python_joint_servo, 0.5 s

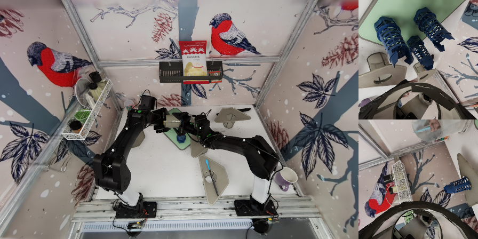R joints 42 109 72 33 -13 106, 403 106 243, 57 81 -9, -29 10 -95, 77. L joints -13 92 88 -48 26 -106, 394 138 245, 43 -55 -72, 88 6 48, 77. Camera -131 70 880, 65 1 -76, -1 -100 -2
right.servo_j([0.741, 1.899, 1.248, 0.578, -0.234, 1.846])
right.gripper.move(0.077)
left.servo_j([-0.226, 1.611, 1.541, -0.841, 0.460, -1.854])
left.gripper.move(0.077)

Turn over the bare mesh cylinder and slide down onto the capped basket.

right.gripper.move(0.089)
left.servo_j([-0.226, 1.611, 1.541, -0.841, 0.460, -1.855])
left.gripper.move(0.070)
